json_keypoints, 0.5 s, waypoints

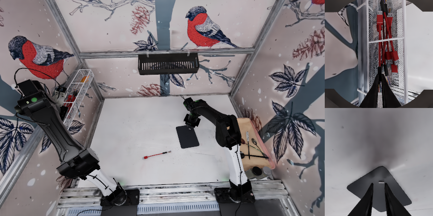R 429 -127 32, 3 3 -100, -46 -89 -4, 25. L 305 572 369, 42 41 -81, -2 -89 -46, 7. Camera -101 73 891, 64 0 -77, -2 -100 -1
{"right": {"points": [425.2, -131.1, 151.6, 439.0, -107.3, 32.6, 418.2, -147.3, 30.8]}, "left": {"points": [254.0, 523.2, 465.7, 304.4, 560.5, 362.5, 304.8, 584.4, 374.9]}}

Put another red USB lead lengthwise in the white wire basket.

{"right": {"points": [423.4, -129.8, 149.8, 435.2, -108.1, 30.1, 414.1, -149.4, 29.5]}, "left": {"points": [256.7, 525.8, 462.9, 306.0, 564.6, 360.2, 306.3, 582.6, 369.0]}}
